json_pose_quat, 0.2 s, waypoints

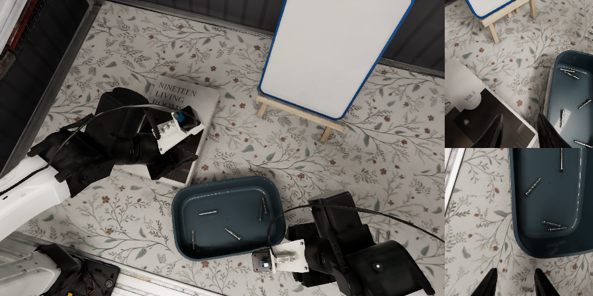R 177 -142 113, 2 29 -96, 92 37 13, 40. L 308 115 154, 40 -58 -71, -78 -62 7, 36. Camera 136 -5 750, 31 8 -95, 27 -96 0
{"right": {"position": [0.177, -0.142, 0.113], "rotation": [0.073, -0.549, -0.823, -0.127], "gripper": 0.040}, "left": {"position": [0.308, 0.115, 0.154], "rotation": [0.195, 0.840, -0.387, 0.327], "gripper": 0.036}}

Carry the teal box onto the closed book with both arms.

{"right": {"position": [0.150, -0.095, 0.105], "rotation": [0.081, -0.523, -0.835, -0.152], "gripper": 0.039}, "left": {"position": [0.264, 0.086, 0.106], "rotation": [0.147, 0.851, -0.484, 0.141]}}
